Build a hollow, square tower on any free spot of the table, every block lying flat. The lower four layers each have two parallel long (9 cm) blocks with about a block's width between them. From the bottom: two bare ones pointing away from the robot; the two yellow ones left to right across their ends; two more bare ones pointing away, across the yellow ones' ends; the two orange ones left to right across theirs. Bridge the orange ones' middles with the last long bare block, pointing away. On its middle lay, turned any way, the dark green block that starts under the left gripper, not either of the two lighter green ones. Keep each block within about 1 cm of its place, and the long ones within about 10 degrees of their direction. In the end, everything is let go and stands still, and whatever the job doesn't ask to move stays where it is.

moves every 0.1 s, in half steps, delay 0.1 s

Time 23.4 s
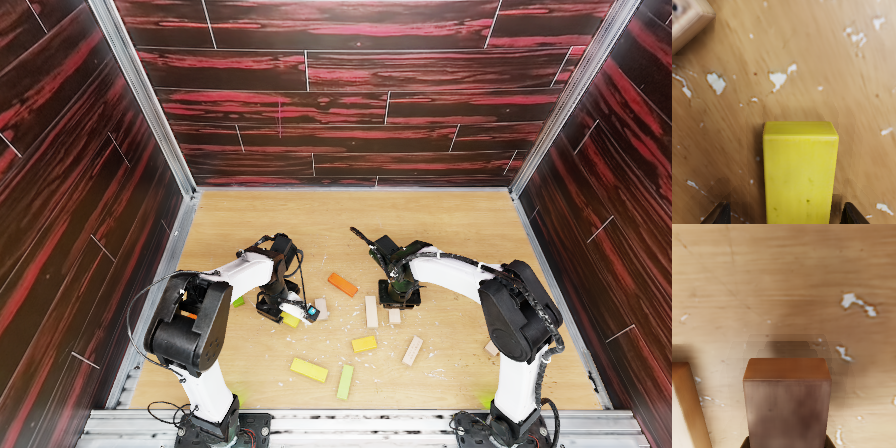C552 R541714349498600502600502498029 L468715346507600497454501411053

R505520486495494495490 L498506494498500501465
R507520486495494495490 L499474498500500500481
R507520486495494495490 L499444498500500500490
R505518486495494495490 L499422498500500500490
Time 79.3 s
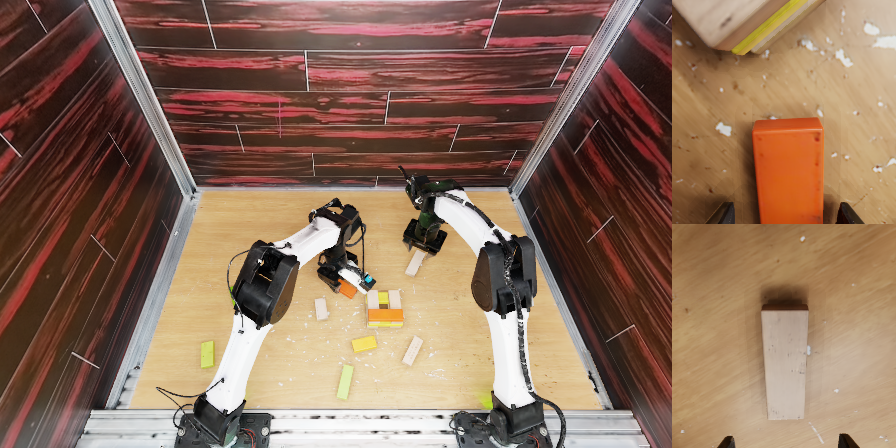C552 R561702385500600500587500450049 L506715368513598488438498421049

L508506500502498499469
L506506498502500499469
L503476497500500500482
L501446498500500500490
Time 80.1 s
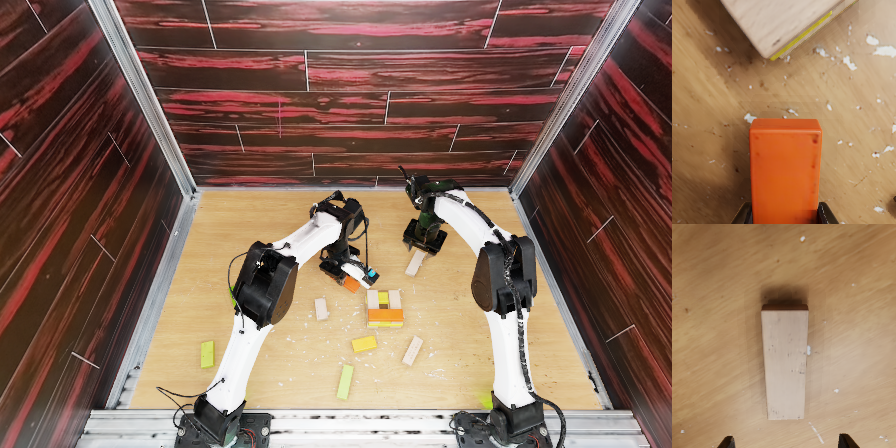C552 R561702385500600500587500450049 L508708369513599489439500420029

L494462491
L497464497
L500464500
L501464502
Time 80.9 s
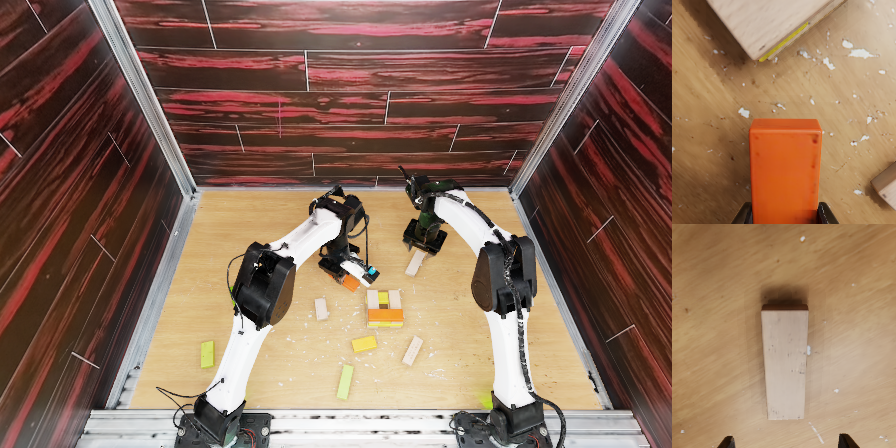C552 R561702385500600500587500450049 L507705368512598488439498421029

L501492502
hold
L500504500
L500504500
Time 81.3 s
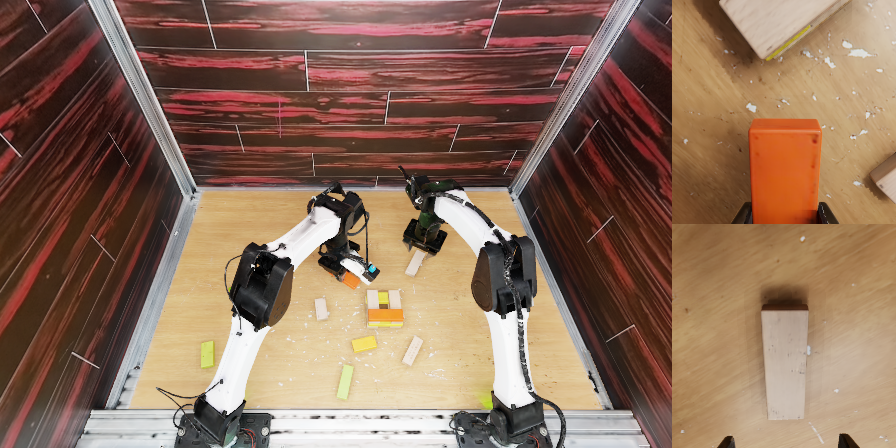C552 R561702385500600500587500450049 L508702368513599489439500420029

L500504500
L500504500
L500504500
L500504500
L500504500
L500504500
L500504500
R501516504 L504486499500492500490
R504532507 L507468496500482500490
R504554509 L524450488500470500490
R504570509498498501500 L540438479500462500490
R505574511 L558442468499456498490
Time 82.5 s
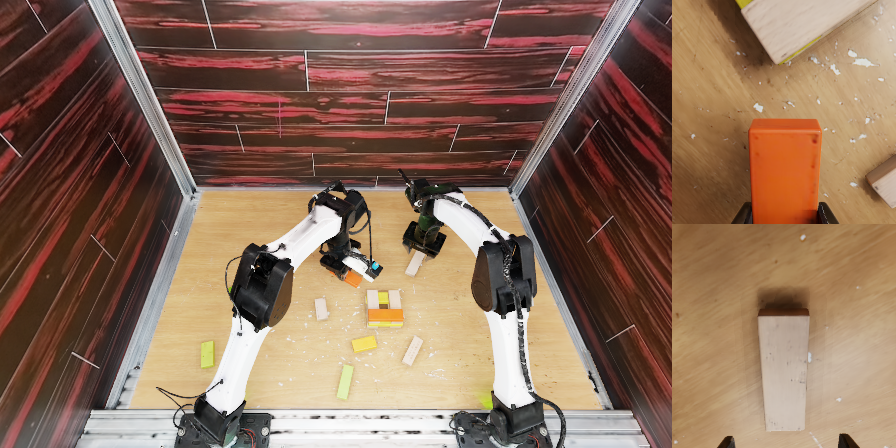C552 R561706385500600500587500450049 L510700367514599490446500416029

R503572512 L565454462498452501490
R501550512 L566472460498448501490
R499532513 L568484466498446501490
R497518513 L567496470498444501490
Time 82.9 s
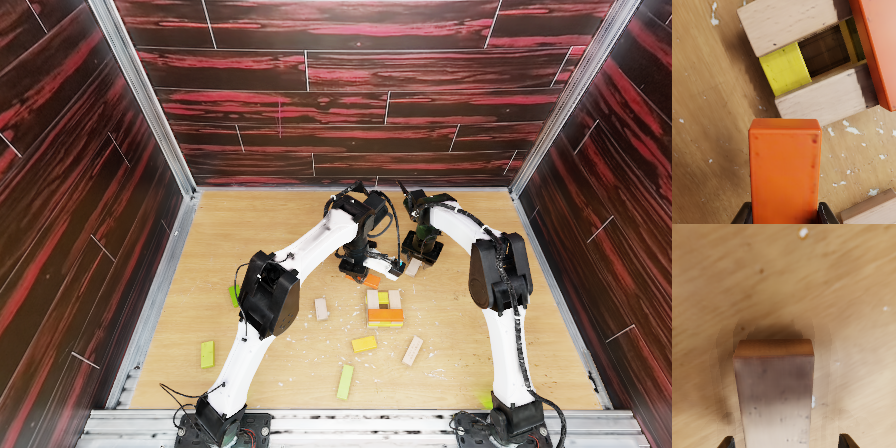C552 R562715385501600498587498450049 L521694361516598493463499407029

R498512509 L569500478502444499490
R501512504 L560524486504444501490
R501512502 L552546495504446501490
R502512499 L530562505502460501490
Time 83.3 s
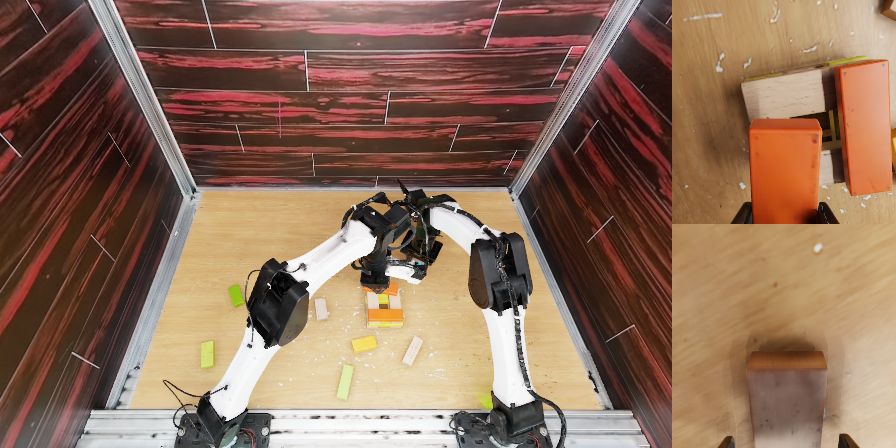C552 R562716386500600500587500450049 L531693354517598495485498401029

R502512499 L512566513503472503490
R502512499498498501469 L505554519505482503490
R502508499500500500469 L505542519506490500490
R499476498500500500483 L503534520504492501490
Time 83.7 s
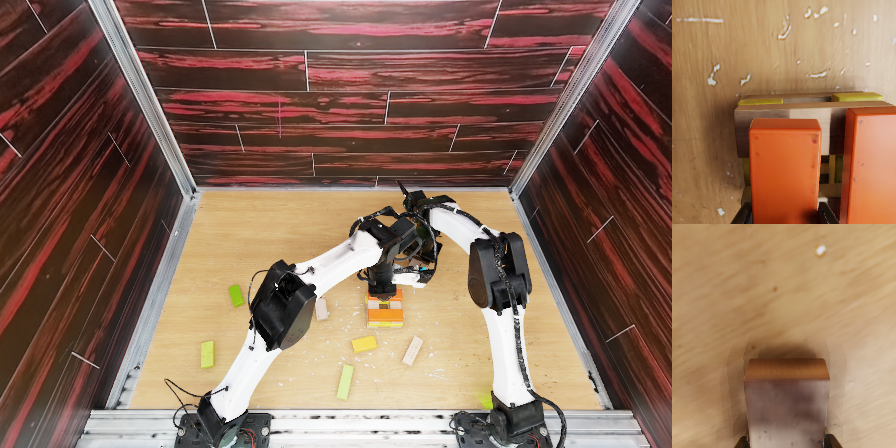C552 R562717386500600500587500451032 L534700352517598497496498400029

R499446498500500500490 L498528517505494503490
R499424498500500500489 L500524515503496503490
R499406502502500501489 L497524513503496503490
R501422502 L495524512503496503490
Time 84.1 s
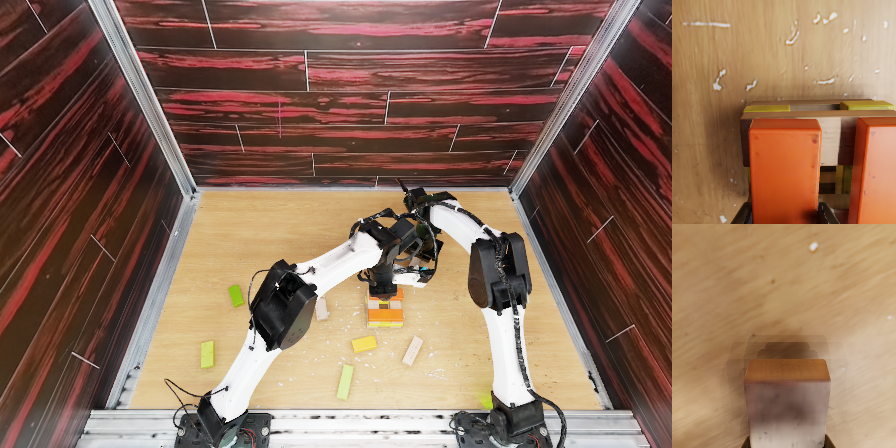C552 R562713386500600499587499451029 L535701353518598498497498400029

R501444496 L497524511503496503490
R502460491 L496522509502496506490
R499462498 L498516507
R499462502 L499514504499498504522
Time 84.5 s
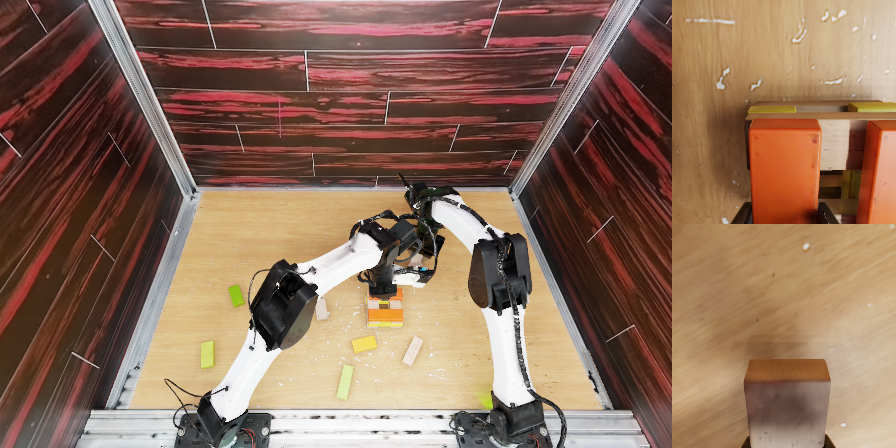C552 R562710386501600497587498451029 L534702354517598499499500400029

R499462502506500500490 L501508504501500502522
R497462505507500502490 L503470503501500498516
R498466507507500502490 L503436503
R497474505506500500490 L494414502501496498500
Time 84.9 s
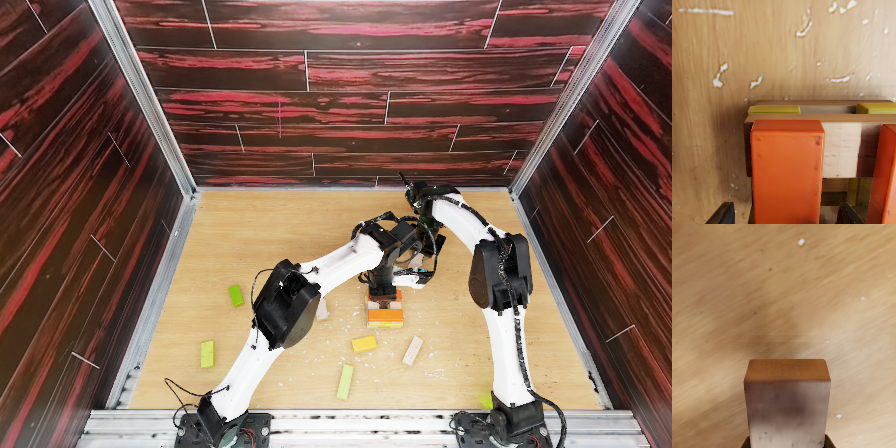C552 R562707385500600498587499451029 L534703354516599500499500400049

R499488502 L481408497498494501500
L446434491495478505500
R499506498 L415450491493464506500
R500506500 L395466492493452506500
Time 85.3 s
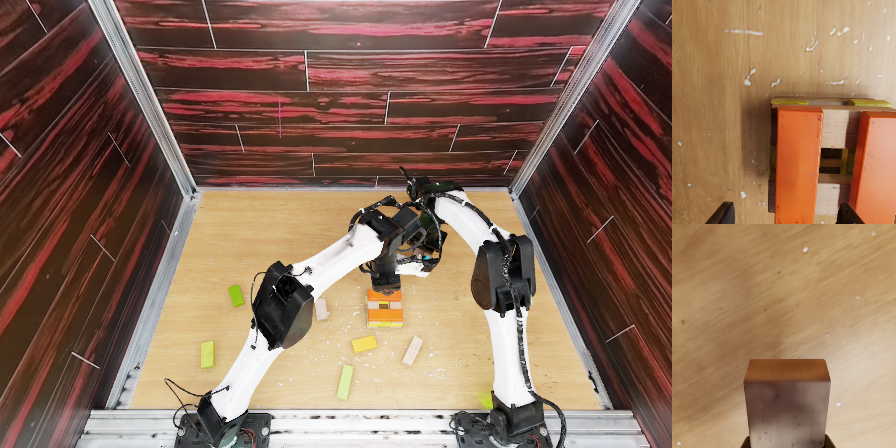C552 R562704386500600500587501451029 L534693355517598502504501400049

R500506500 L395460501499448502500
R500506500 L405460506503446497500
R500506500 L413466506505446497500
R502506499 L413474506505446497500
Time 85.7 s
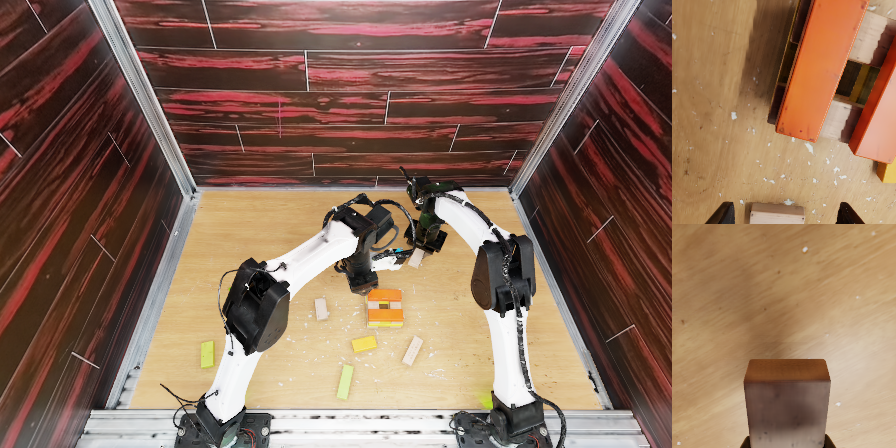C552 R562704386500600500587500451029 L517691355512599501529498404049

R502506499 L415476508505446497500
R502506501 L413478508505448497500
R502506499 L413478506505448497500
R502506499 L410478505506448498500
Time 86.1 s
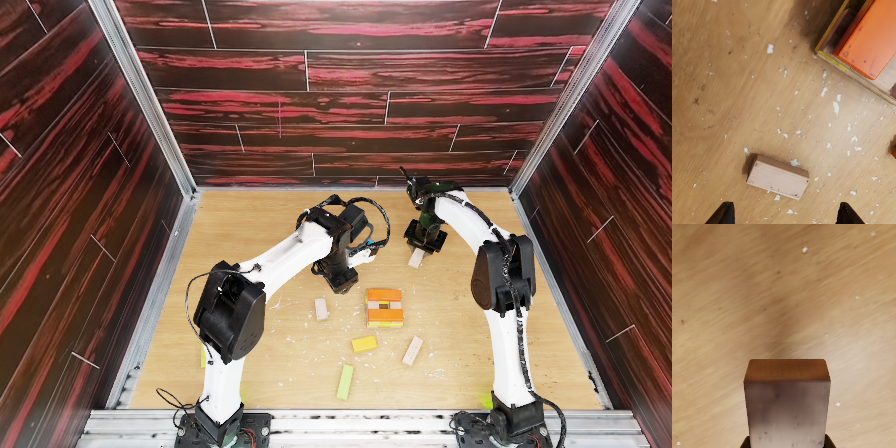C552 R562704386500600500587500451029 L503691355510599504554498416049

R502506499 L410478503506446498500
R500506500 L410480503506446498500
R500506500 L410482503504448499500
R500506500 L409482501504448499500
